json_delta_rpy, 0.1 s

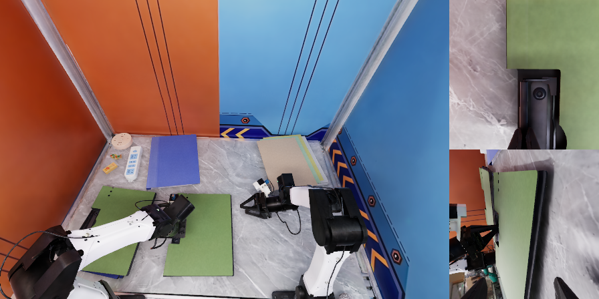R 305 -141 57, 3 92 -39, 1 -39 -92, 57. L 239 135 36, 31 5 -95, -2 -100 -6, 6. Camera -56 -40 835, 65 -2 -76, -2 -100 1

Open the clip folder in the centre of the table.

{"right": {"position": {"x": 0.0, "y": 0.2, "z": 0.5}, "rotation": {"roll": 0.3, "pitch": 0.1, "yaw": -0.1}}, "left": {"position": {"x": -0.3, "y": 0.1, "z": -5.3}, "rotation": {"roll": 0.0, "pitch": 0.0, "yaw": 0.2}, "grip": 0.01}}
